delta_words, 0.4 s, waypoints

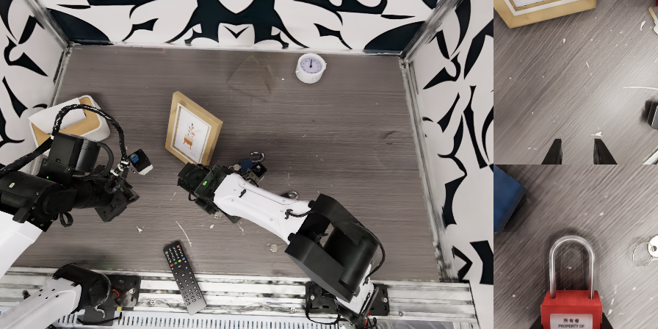R -17 758 166, 18 97 17, 69 0 -72, 38. L -258 639 157, 26 94 23, 64 1 -77, 27. Camera 777, 1 94 34, 100 -1 0

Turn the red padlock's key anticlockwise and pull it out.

R right 0 tipaway 0 open 17 L down 1 tipaway 0 open 1
